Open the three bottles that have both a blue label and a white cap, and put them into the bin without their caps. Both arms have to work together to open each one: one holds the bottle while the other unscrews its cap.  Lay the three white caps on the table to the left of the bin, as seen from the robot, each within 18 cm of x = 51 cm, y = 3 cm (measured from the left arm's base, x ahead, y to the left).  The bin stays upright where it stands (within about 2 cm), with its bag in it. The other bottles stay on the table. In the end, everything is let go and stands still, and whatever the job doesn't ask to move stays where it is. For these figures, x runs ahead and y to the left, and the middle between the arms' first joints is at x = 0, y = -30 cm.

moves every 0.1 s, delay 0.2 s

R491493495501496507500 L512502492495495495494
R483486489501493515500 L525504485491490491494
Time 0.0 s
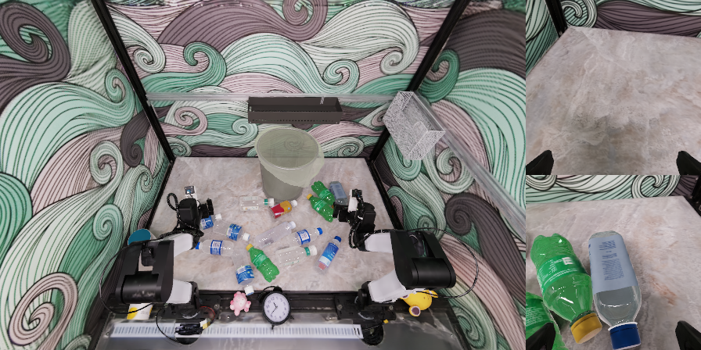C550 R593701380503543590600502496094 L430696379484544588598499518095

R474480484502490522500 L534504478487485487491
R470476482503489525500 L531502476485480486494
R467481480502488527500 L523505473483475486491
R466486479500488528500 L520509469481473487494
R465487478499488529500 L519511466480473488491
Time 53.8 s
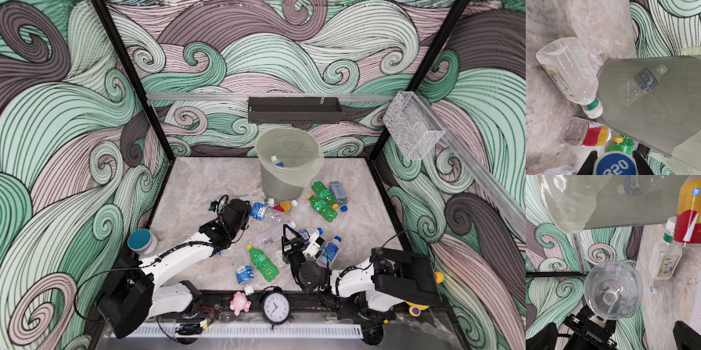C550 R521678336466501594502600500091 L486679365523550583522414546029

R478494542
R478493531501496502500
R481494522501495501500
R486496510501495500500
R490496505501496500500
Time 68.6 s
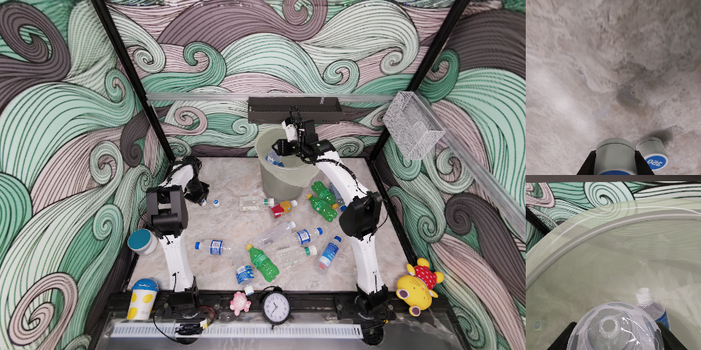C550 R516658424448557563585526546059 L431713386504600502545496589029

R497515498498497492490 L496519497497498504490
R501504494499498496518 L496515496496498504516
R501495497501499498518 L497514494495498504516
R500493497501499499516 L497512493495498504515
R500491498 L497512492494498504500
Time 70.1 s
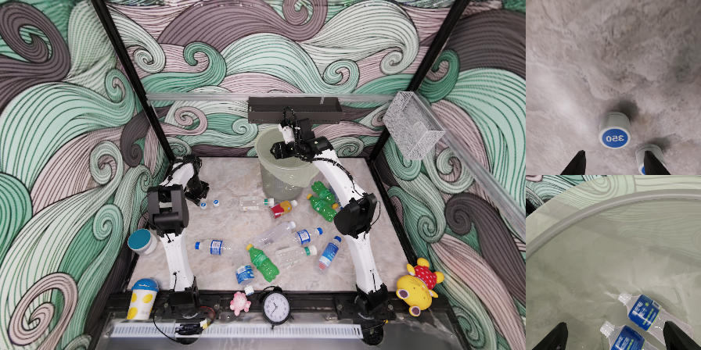C550 R520651419454561565588519544075 L431706384500600501544499590049

R528476489498518505500 L524476459502506504500
R520487494498514504500 L522484461503506505506
R514493496498509503500 L522486464505507505506
R510497498498506502500 L523485467507508505500
R507498498498504501500 L523486470508509505506
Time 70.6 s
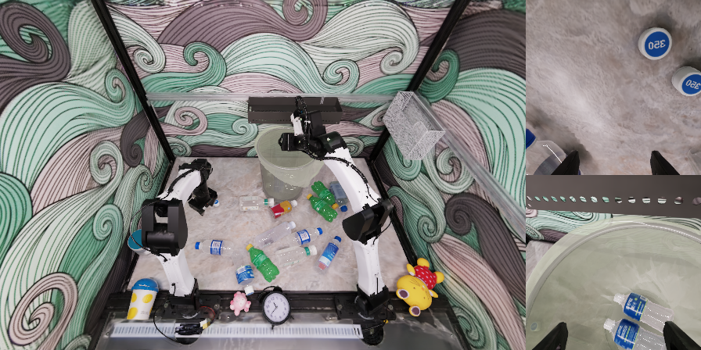C550 R527641416463558572593523529075 L443699365495600499554503584059

R507497498499503501500 L522487471509510505506
R505495499500503502500 L521489471509510506500
R504494500 L522491470509510506506
R503494500 L522491470510510505506
R503495499 L521492470509509505500
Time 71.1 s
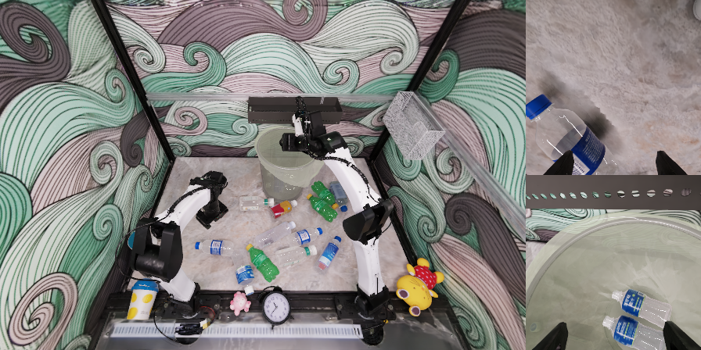C550 R527642415465560572594524526075 L454697351489599506567503574067

R502495499 L521492470509509504506
R501496499 L522492470509509504506
R499498501 L521493469509509504500
R499501502 L521493469508509504505
R499502502 L520494468508509503505
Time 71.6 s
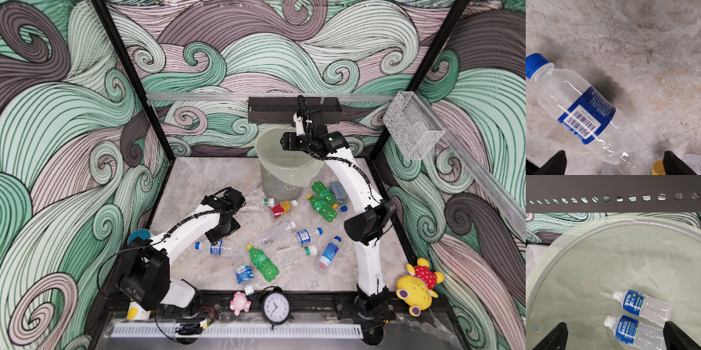C550 R528640414465559572593525526075 L465696336485598516579502561075

R499502502 L518495467507508503500
R499502502 L517495465506508503500
R499502502 L517494465505507503500
R499502501 L515494468505506502500
R499502501 L507495477504502502500
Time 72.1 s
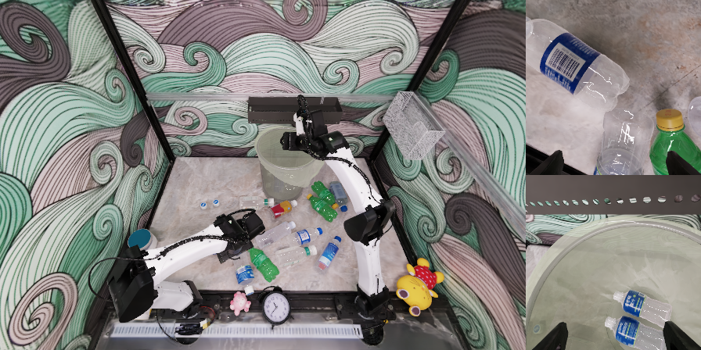C550 R528640415464559573593525526075 L476696322486596526589501545079

R500502501 L503495482504501501500
R500502501 L502496484504501502500
R499502501 L503496484503502502500
R499502501 L502496485503502502500
R499502501 L500497489
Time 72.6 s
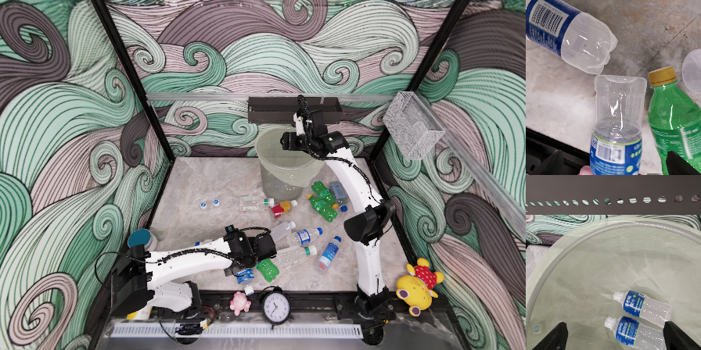C550 R528640415464559573593525526075 L482696313488595530592499538079

R500502501 L500496492502500502500
R500502501 L500496493
R500502501 L501495494502501501500
R499502501 L502494494
R499502501 L502494494502501501500
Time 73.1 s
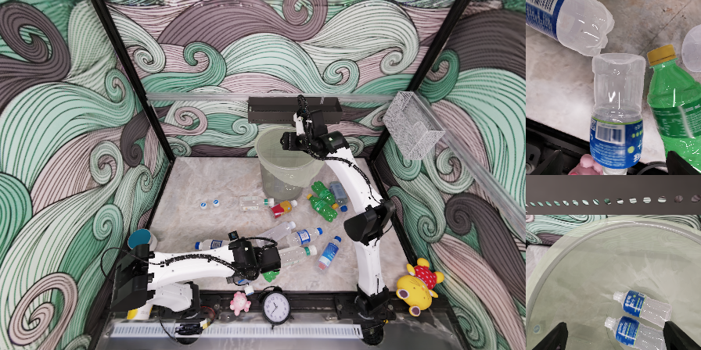C550 R528640415464559573593525526075 L483696309487594531593500537079

R499502501 L500494497
L499493499
R500502501 L499492501
L499492501
L500492501
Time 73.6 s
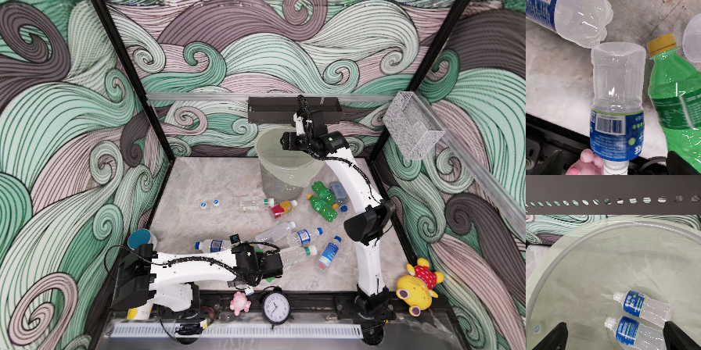C550 R528640415464559573593525526075 L484697307487594532593501536079

L500492501
L499493501
L498496501
L498498500
hold
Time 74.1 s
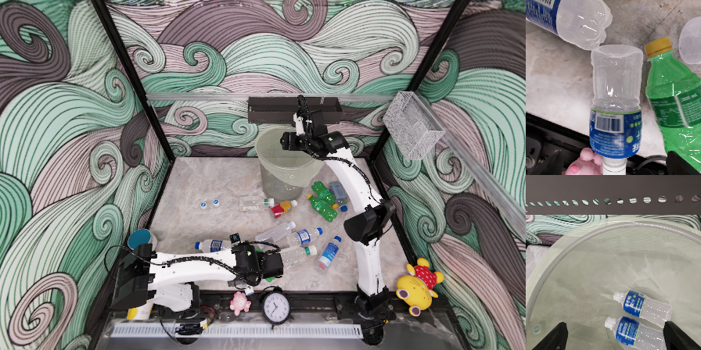C550 R528640415465559573593525526075 L484695307486594533593501536079

hold
hold
hold
hold
hold
hold
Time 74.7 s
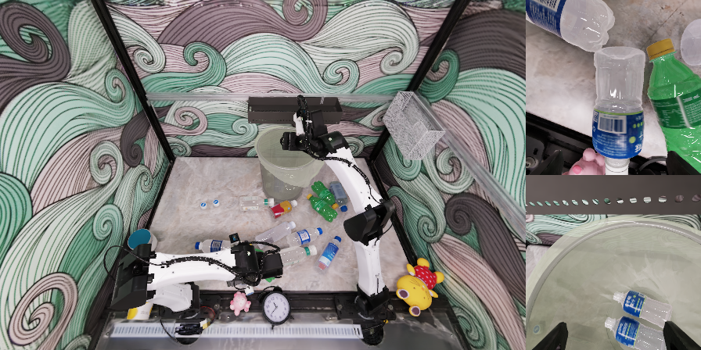C550 R528640415464559573593525526075 L484695307486593533593501536079

hold
L502506500500501499500
L503512500500502499500
L504521500500503499500
L502529500500503500500
L502539500500503501500
L503545500500503501500
L503546500
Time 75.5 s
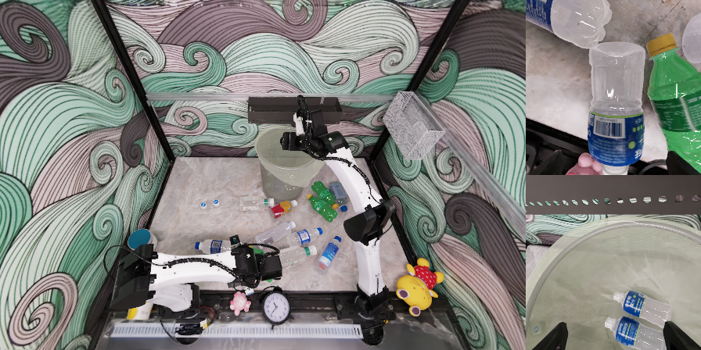C550 R528640415464559573593525526075 L484700307488593533594500535079

L504542501
L506531502
L505523502
L503515501
L500511501
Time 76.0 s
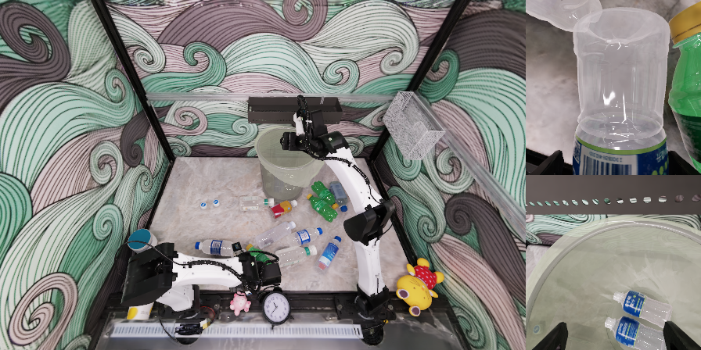C550 R528640415464559573593525526075 L485713307488593533594500535079

L497509500500502502460
L496509500499502502460
L495509500499502503460
L494509499499502503460
L495508499499502503460
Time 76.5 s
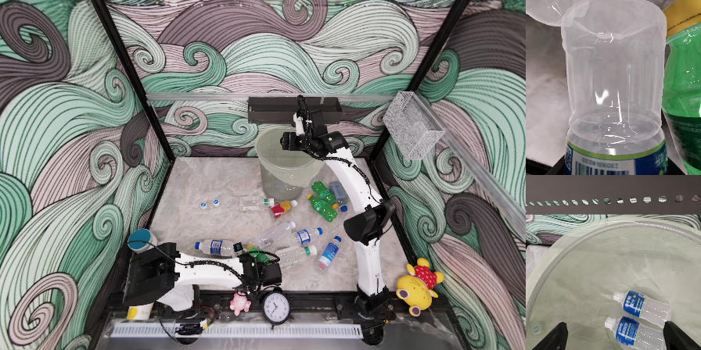C550 R528640415464559573593525526075 L486714307490594534594497534062

L495508499499501503460
R503496488500500503500 L495501498
R506492477500501507500 L495494498
R510483465501501511500 L495479498
R511457460508502517500 L495464498
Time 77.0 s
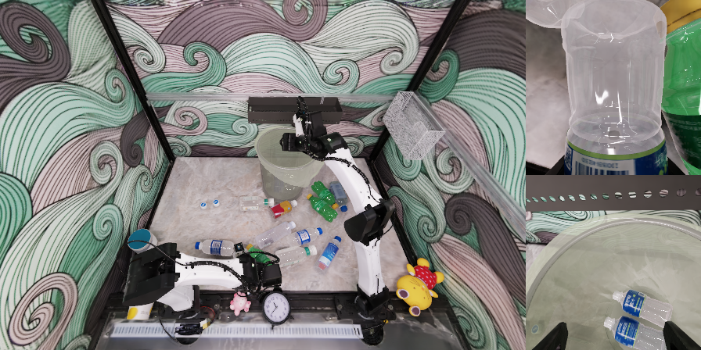C550 R528647413466563569594525524075 L486714308490593535595498532062

R510442461512502520500 L497451499
R509446463512502520500 L498445499
R505457473510501517500 L494455498
R504470472508501517505 L492464500497504502490
R505475468507501518505 L494470503495508502490
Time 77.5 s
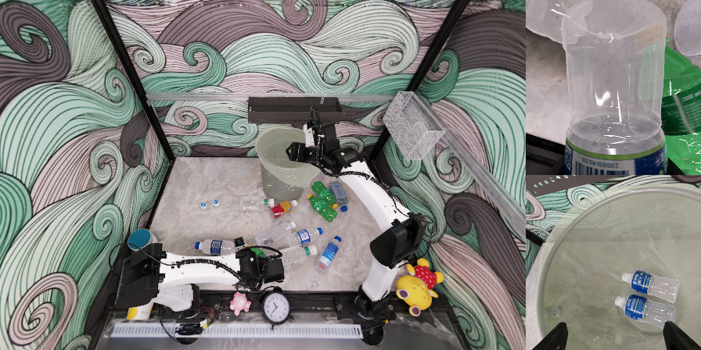C550 R533639398458554573589539523075 L488699308491593535595497532062

R508478462506501520500 L500474508494515500490
R508472460507501523500 L507477510492520498490
R506472463508500525500 L511482511492525498490
R504479465507499526500 L515484512492529498490
R502488467505498526500 L519484514494531497490
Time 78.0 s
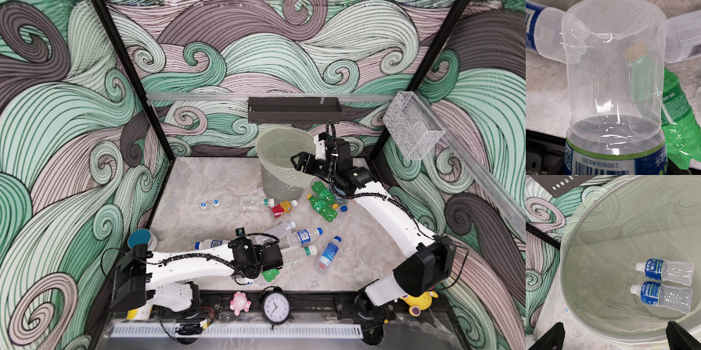C550 R536640385450544574580556521080 L487693312493595532598501518062

R501492469503497526500 L523484516495532496490
R500494470502496526505 L525485518497532496490
R499494470502496527505 L526485519497533496490
R499497470502495526505 L527484521498533495490
R498498470501494526500 L528482523499533494490
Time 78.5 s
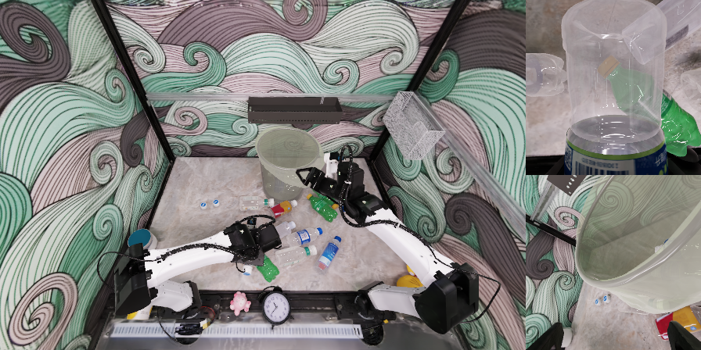C550 R538648373439532572562576519084 L491690319501596527598504483062

R498498472501494525500 L529481524500533493490
R498499473500493525500 L529481524501533493490
R498500473499492524500 L529480524501533493490
R499501473498492523500 L529479524502533492490
R499501473498491521500 L530478525502533492490
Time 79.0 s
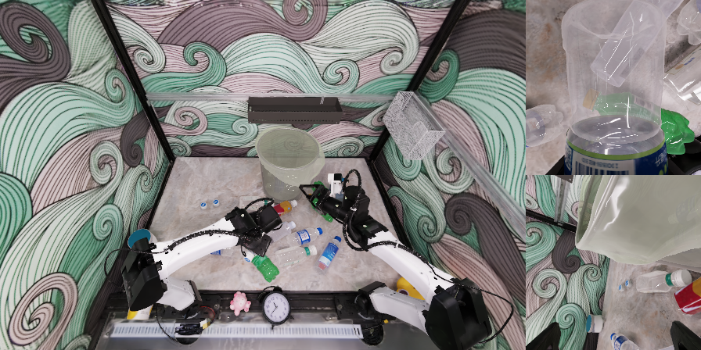C550 R539659363429520567538591513086 L496687328510597523586503449062

R498501472498491520500 L529478524502533491490
R498501473498491519505 L529478524502533491490
R498500474498491517505 L527479522502532491490
R498493481501493513500 L523482515502524492490
R498492484501494512500 L521482512502522492490
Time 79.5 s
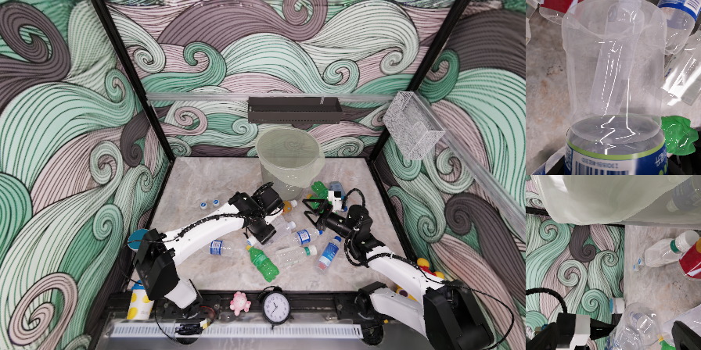C550 R539669353420512559518598504091 L503683337520596518563501422062

R499493486501494510500 L519483511501521492490
R500499486499495509500 L519482513501519492490
R500499489500496506500 L516484510501515492490
R499497490501496506500 L514485506501514493490
R499496492501496505500 L514485505500513493490
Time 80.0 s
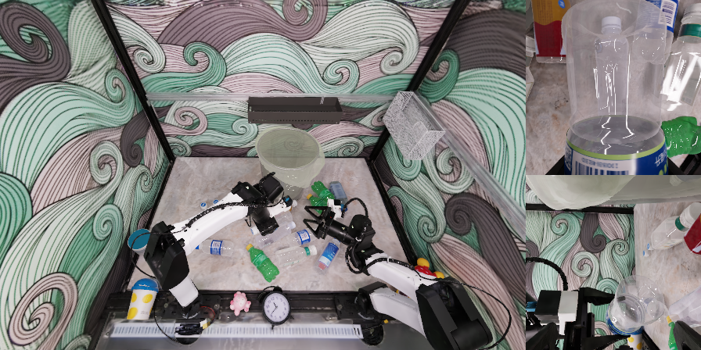C550 R540672348417506555507600500091 L507681342525596514544502410062

R499498492500497504500 L514484507501512492490
R499498491500497504500 L514485508500512492490
R500499491500497504500 L513485507500512492490
R500499492500497504500 L514485507500511492490
R500497495501498503500 L512486504500508493490
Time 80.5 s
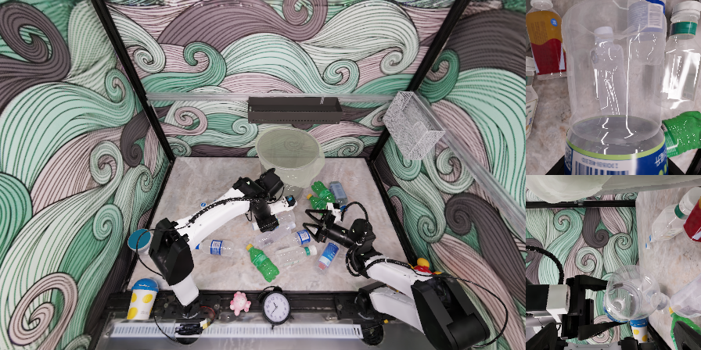C550 R539674346415504552502600497091 L508679344528596510531501405062

R499494496503498502500 L511487502500505493490
R499493497503499501500 L510488501500503493490
R500494498503499501500 L510488501500502493490
R500495498 L510488501500501493490
R500495498 L510488502500501493490
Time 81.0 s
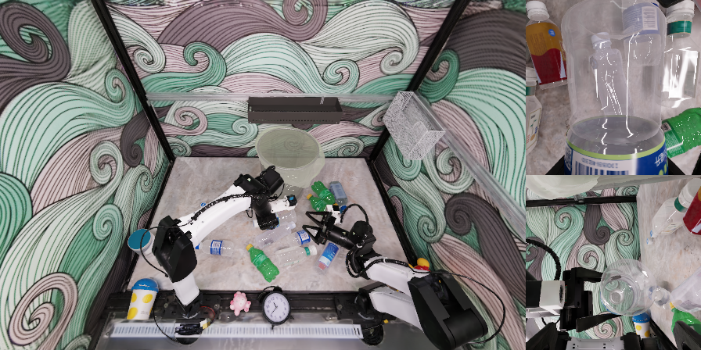C550 R539674345414503551501600496091 L509679345528595509526502403062

R500497498 L509489502500501494490
R500497498 L506491502500500495490
R500498499 L503496501
R500498499
hold
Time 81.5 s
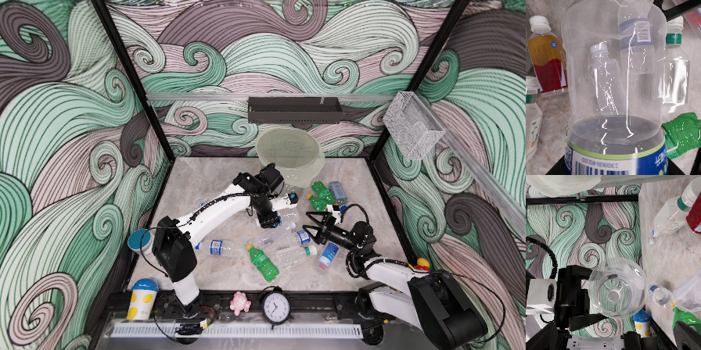C550 R539673345414501550500600498091 L511676345534594508525499403062

hold
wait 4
R488501508
R476501515
R467501523
R465495529502502501500
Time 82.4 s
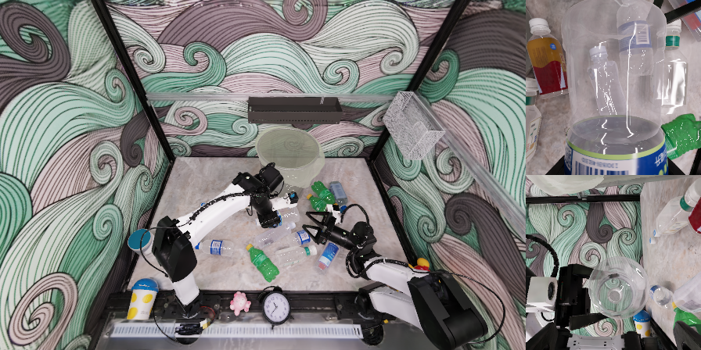C550 R537675345413503549501600496091 L511676345534594508525499403062

R474489527504504502500
R481490522504505502500
R490492515503504501500
R495494511502503501500
R497495509502503501460
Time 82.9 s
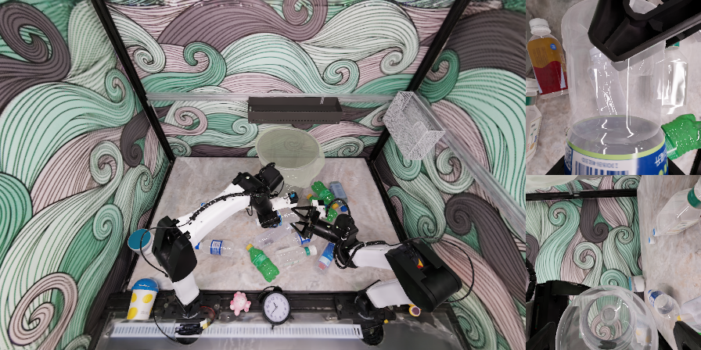C550 R527675351413503548501600497091 L511676345534594508525499403062

R497496507501502500460
R497497507501502500460
R497498506501502500460
R498498506501502500460
R498498505501502500460
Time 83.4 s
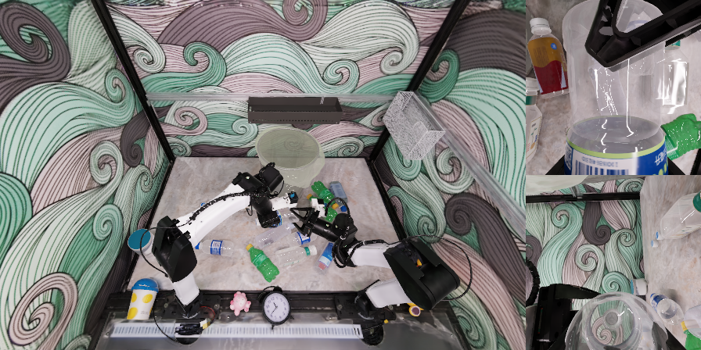C550 R526675352413502549500600497057 L511676346534594508525499403062

R500498503501501500460 L501499498
R500499503 L501500498500501500515
R501499502 L501500498500501500515
L501500498500501500514
hold
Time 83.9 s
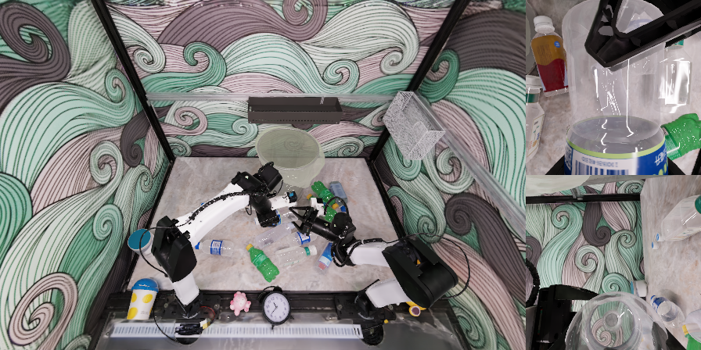C550 R526674354414501551500600498057 L510676346534594509526500403075

R500501498
R500501498
R500501498 L500485502504498493508
R500501498 L501470506507496487508
R500501498 L501470507507496487500
R500501498 L502466516509495483507
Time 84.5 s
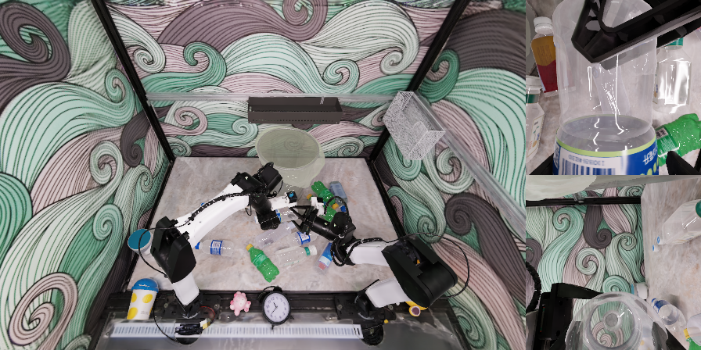C550 R526674354414501551500600498057 L510674345537592511526501403083

R500501498 L499471525510494481507
R500501498 L494477534511493478500
R500501498 L493478540514493476500
L492485543516494475500
L493490544518496474500
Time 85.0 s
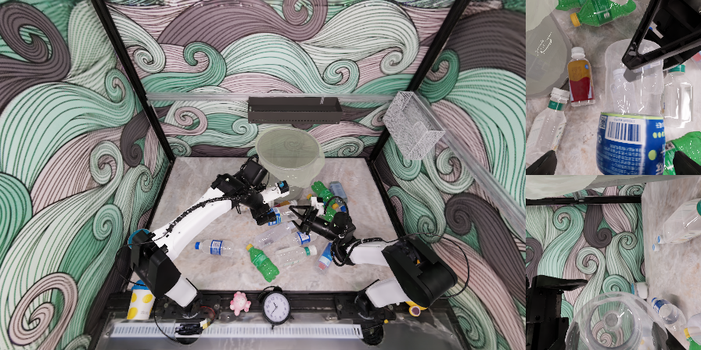C550 R526674354414501551500600498057 L507665352554580526535506406089

L490497540519499473500
L484502538521500474500
R500497500 L481508526522505475500
R500496501 L481507515524510476500
R500498501 L485500503528515477500
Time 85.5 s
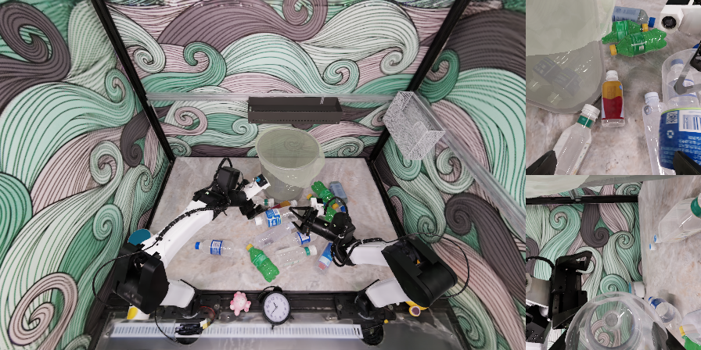C550 R526675353414502550501600499057 L498672363571558540544508411089

L487494494531517478500
L492490483533519480491
L494488476533520482491
L500480472532519484485
L503475473530516487490
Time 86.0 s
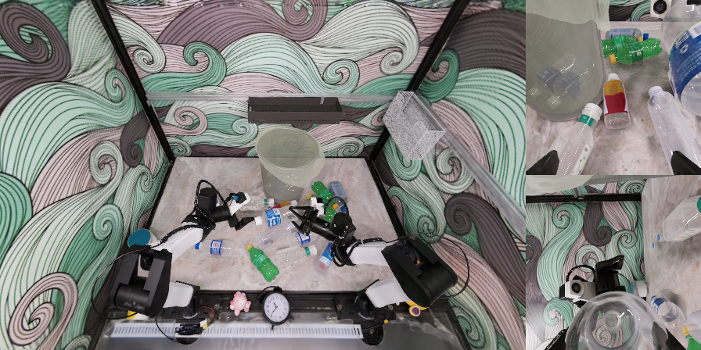C550 R526674353413501550500600499057 L490682358587531539535517408081

L505475476526514489495
L505475481521510491490
L505478485516507492490
L504481488512505494495
L503484491509504495500
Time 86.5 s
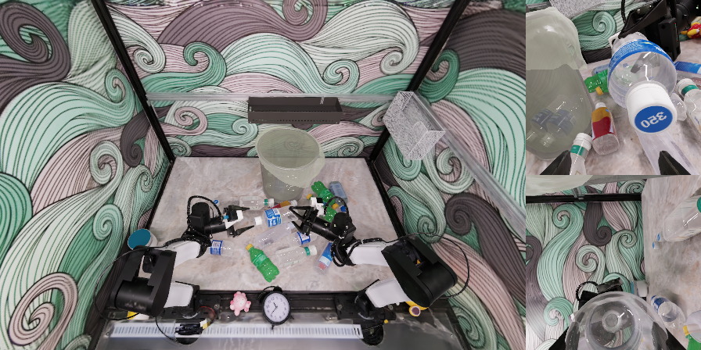C550 R526674353413501550500600499057 L491678349595510531525536410063

L503486492507503496500
L503490492505503496500
L503492492504503496500
L503492493504503496500
L502494496503502497500
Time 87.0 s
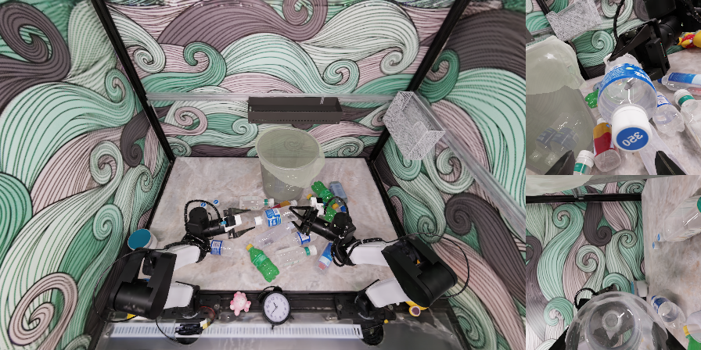C550 R526674353413501550500600499057 L492675345596504527523542412063

L501496499
hold
hold
L499501502
L499502502
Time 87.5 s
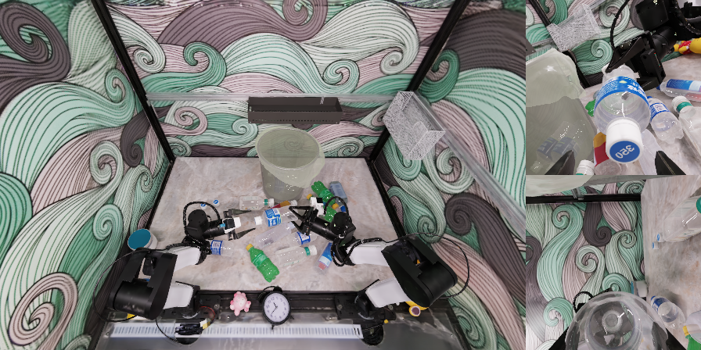C550 R526674353413501550500600498057 L493673343597501526523544413063

L499502502
L500502502
hold
hold
hold
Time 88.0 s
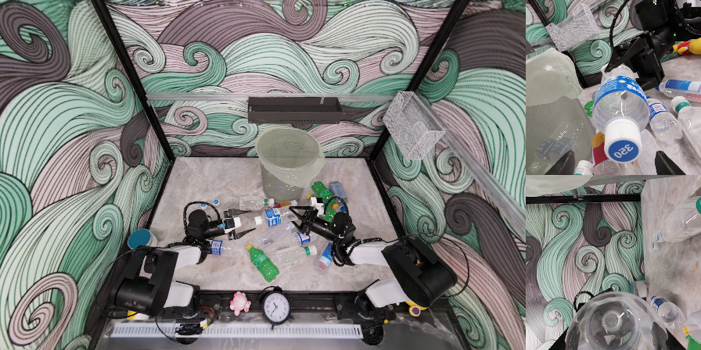C550 R526674353413501550500600498057 L493673343597500525522543413063

hold
L504500499499499503500
L509501497499499507500
L514500500499498506490
L516500506501498505490
L511504510499496503488
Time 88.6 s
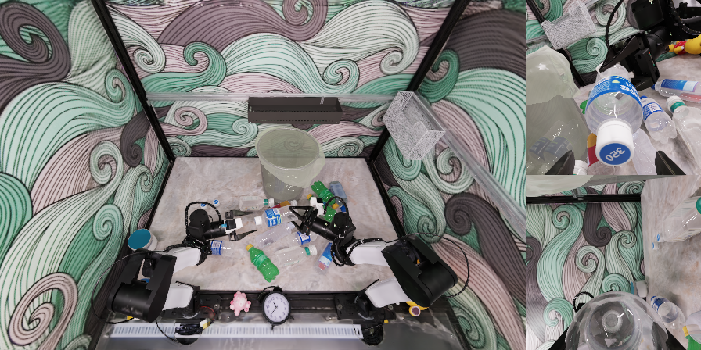C550 R526674353413501550500600498057 L496673341597503523519543412059

L507504511500496502493
L503499509501496501492
L501497508502497501495
L501494507503497501500
L501495506503498501500
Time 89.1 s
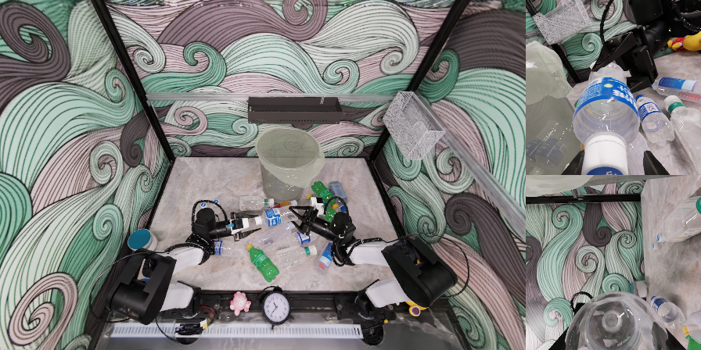C550 R526674353413501550500600498057 L498675342597506524519541411043

L501494506503498501500
L500495504503499500500
L500496502502499500460
L500498500502500500460
L500498500501500500472
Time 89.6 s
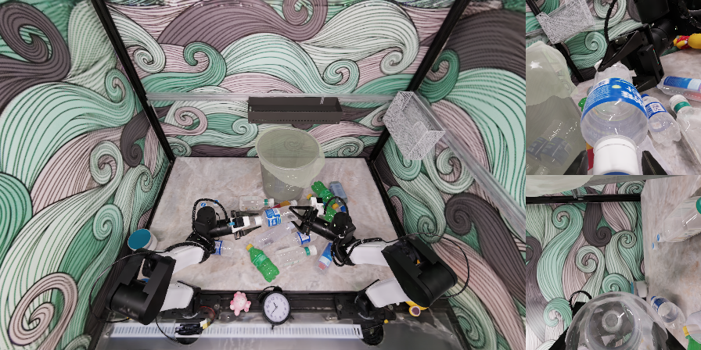C550 R526674353413501550500600498057 L499674344596507526521542412030

L500498500501500500472
L500498500501500500472
L500498500479499493490
L500498500456497487490
L500499500436496482490
